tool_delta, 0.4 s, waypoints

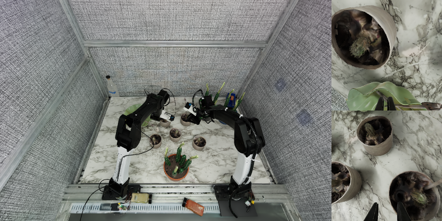R 159 772 565, -64 72 25, 43 8 90, 24. L -60 769 574, -10 96 25, -29 21 -93, 6. Camera 876, 0 77 64, 100 -1 0

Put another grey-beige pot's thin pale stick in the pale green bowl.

R500500500500500500501 L498512522495500500494
